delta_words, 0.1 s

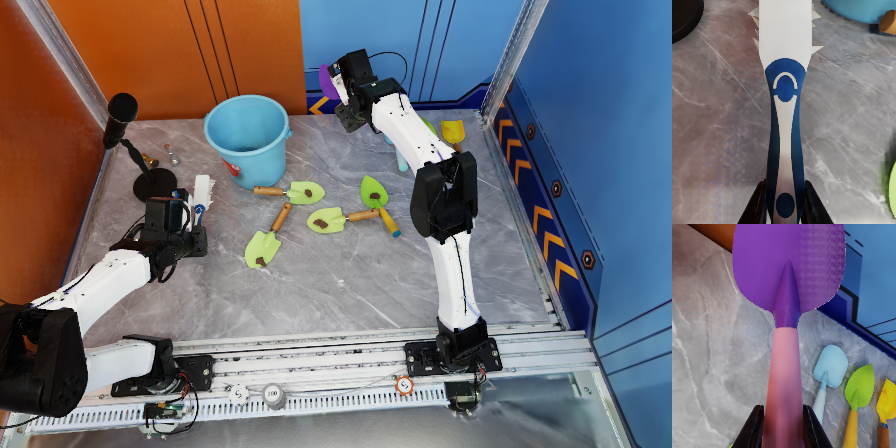R 51 682 748, -6 75 66, 84 -33 44, 21. L -330 805 465, 0 79 61, 100 -2 3, 22. Camera 878, 0 85 53, 100 0 0

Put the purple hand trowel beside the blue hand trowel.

R right 13 down 50 near 4 tipnear 8 cw 8 tipleft 6 close 21 L left 2 down 34 away 6 ccw 2 tipleft 1 close 22
